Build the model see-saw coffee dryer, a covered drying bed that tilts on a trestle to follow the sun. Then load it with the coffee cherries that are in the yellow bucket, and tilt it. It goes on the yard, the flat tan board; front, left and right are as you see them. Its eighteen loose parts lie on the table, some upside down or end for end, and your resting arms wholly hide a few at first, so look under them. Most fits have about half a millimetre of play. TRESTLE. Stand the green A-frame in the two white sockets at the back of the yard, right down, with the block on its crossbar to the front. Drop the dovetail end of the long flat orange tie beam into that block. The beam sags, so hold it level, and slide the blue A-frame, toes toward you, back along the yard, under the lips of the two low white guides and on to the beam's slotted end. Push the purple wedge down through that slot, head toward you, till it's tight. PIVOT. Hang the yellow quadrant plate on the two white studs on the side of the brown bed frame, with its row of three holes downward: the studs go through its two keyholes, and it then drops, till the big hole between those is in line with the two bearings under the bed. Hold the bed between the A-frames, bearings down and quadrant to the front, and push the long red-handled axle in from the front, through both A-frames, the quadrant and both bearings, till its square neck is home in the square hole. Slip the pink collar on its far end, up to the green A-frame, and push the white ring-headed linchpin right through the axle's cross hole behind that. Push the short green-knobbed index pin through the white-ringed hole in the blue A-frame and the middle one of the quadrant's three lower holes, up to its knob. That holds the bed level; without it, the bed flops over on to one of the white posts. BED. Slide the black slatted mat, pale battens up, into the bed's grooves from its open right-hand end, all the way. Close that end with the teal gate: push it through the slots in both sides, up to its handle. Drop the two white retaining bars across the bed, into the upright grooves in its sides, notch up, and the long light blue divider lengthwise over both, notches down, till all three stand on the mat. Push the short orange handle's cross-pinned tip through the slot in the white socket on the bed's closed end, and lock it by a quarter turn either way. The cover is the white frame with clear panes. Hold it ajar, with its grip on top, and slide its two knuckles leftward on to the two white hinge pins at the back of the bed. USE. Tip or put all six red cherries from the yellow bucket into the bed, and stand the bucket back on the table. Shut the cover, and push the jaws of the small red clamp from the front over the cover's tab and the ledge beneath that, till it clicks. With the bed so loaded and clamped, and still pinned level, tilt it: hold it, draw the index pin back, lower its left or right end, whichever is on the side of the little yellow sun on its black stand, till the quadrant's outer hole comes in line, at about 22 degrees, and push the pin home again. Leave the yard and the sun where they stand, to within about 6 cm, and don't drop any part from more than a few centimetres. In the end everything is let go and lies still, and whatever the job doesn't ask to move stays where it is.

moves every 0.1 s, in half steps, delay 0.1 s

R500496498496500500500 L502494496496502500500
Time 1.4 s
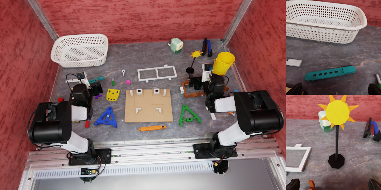C560 R568683392484531594599501516089 L417687382485534593598492518089

R500492494494500500500 L502490494492502500500
R499480490488500497500 L509476490486504501500
R499464490488498497500 L513464491484508501500
R499456488482498495500 L515458489478510501500
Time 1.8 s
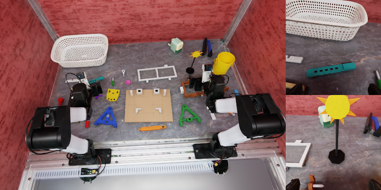C560 R568683390485536592599501516089 L417686380485538591598493518089

R501462482476498495500 L519462481470512500500
R502472474466498494500 L522470473460514500500
R502478466462498492500 L524474465454514501500
R500480462458498492500 L528474460450516501500
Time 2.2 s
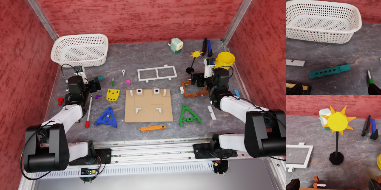C560 R568674389485543589599500516089 L418676379488545588599495516089

R500478458454498491500 L529474454448516501500
R505476454452498491500 L529470448444518499500
R503470450452498491500 L529466444442518499500
R505468442450498491500 L532460440440518498500
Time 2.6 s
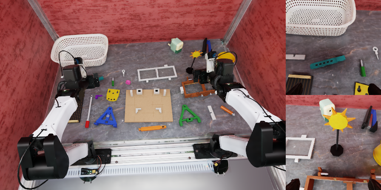C560 R569667386486558580599500517089 L421667376493562578599498510089

R506466438449498489500 L532464436438520500500
R506464436447498489500 L532472432436520500500
R506468434443498489500 L528474428436518500500
R506478434443498489500 L526478431442516499500
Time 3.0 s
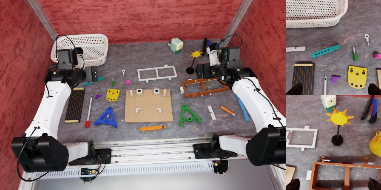C560 R569657381488573567598500518089 L425656371498578562600501503089

R506480432443498489500 L524480435448514499500
R506484434449498489500 L520488441456512497500
R506484438455498489500 L517490447462510498500
R505490444462498492500 L512498459472508498500
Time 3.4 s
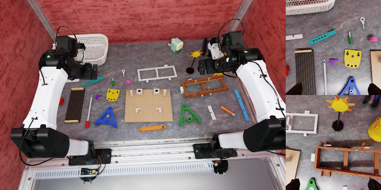C560 R569652377490585551598501518089 L427651367500588547600501497089

R503492454470498492500 L512502469480506499500
R502496464478498495500 L509504477488504497500
R502498474484498495500 L509500486492504498500
R501498480490498495500 L506498492494504498500
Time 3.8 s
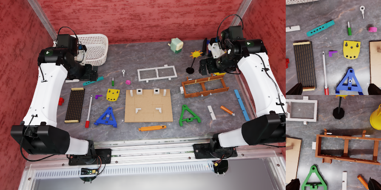C560 R570650371492592538598501518089 L428651362501592538600501496089

R501498488494498498500 L506498492
R500496492 L506498494
R500496494 L504498496
R500494494
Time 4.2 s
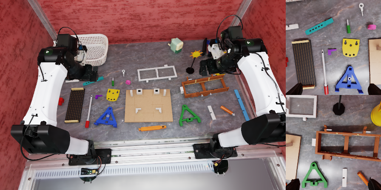C560 R570650370493593536598501518089 L429651361502593536600500494089

R500496496
R500496498
hold
hold
